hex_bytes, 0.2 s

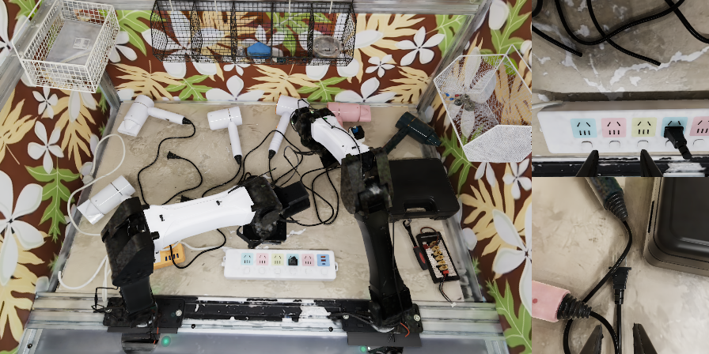R 236 845 575, 63 77 14, 23 -2 -97, 26. L -6 787 288, 1 100 5, 100 -1 -3, 35. Camera 898, 0 86 52, 100 1 0

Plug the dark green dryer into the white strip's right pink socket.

7F47ED85F7EB80C812BEE8008008008008008009FC
